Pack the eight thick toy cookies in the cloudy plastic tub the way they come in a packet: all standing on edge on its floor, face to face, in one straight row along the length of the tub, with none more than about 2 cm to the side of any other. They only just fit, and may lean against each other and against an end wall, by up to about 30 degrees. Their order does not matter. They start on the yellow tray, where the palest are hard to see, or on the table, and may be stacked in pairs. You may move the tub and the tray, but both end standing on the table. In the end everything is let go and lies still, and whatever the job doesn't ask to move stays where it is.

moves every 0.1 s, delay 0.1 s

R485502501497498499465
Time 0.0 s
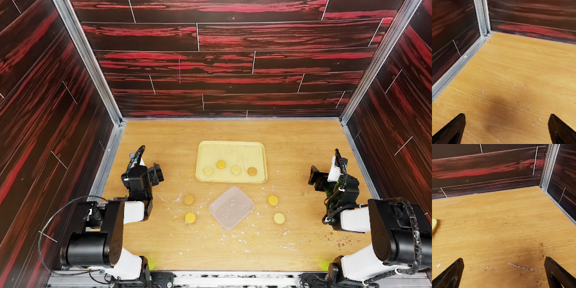C552 R600696372512531594599505486089 L424697378472541587595501530089

R471503501494495498465
R447505503490491497482
R435502505487490496500
R427504505484490494500
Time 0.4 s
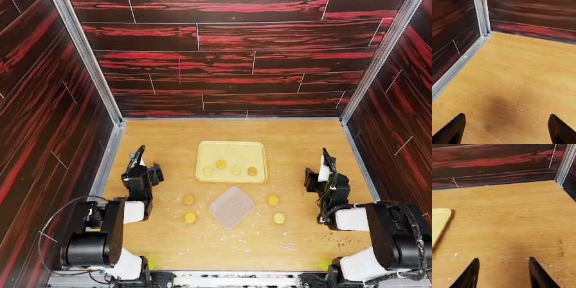C552 R588697373503537593600503496054 L424697378472541587595501530089

R427510503481492494500
R429516499479493493500
R431521498478494492500
R432526497476493491500
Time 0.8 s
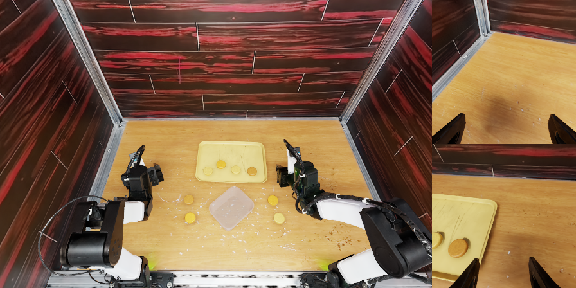C552 R559696377489549586599499514054 L424697378472541587595501530089

R431525497477493490500
R430523497477492490500
R429522496478491490500
R430522495477491490500
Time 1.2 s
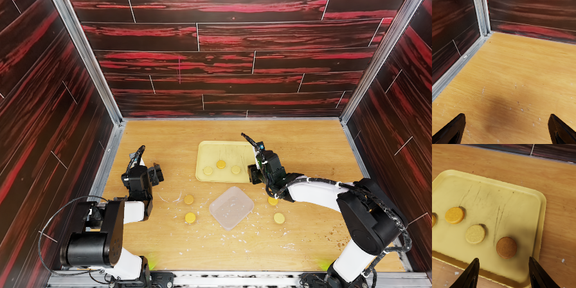C552 R531700379481566573596497528054 L424697378472541587595501530089

R430523493477490490500
R430523491477489490500
R431524489476488490500
R445524487478489490500
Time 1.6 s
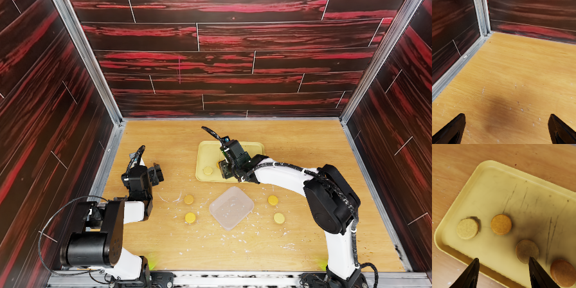C552 R504702382477578558592498540054 L424697378472541587595501530089

R459523485480491491500
R485521483484495491500
R499518485489498493500
R507515486492500494500
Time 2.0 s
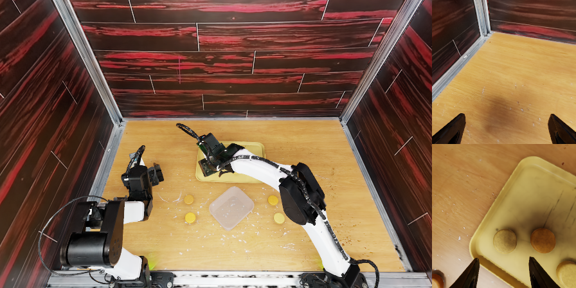C552 R489705382475586544587500549054 L424697378472541587595501530089

R505511491495500496500
R503509493496500497500
R501508494497500498500
R500507496
